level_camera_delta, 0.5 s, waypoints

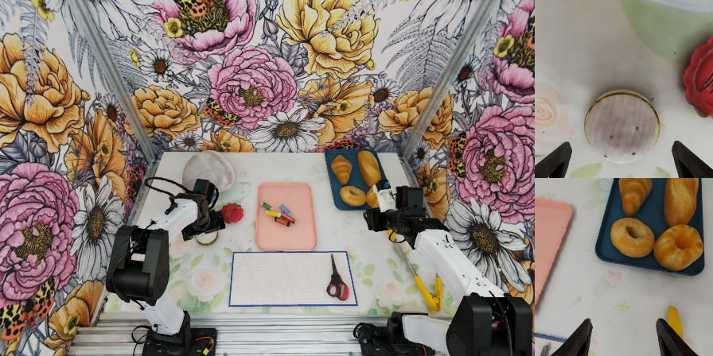R 346 746 472, -11 75 66, 99 0 17, 59. L -225 835 463, -9 97 21, 94 1 35, 92. Camera 886, -1 76 65, 100 1 0

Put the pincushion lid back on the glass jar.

R500500500499499499501 L497522504502500500501
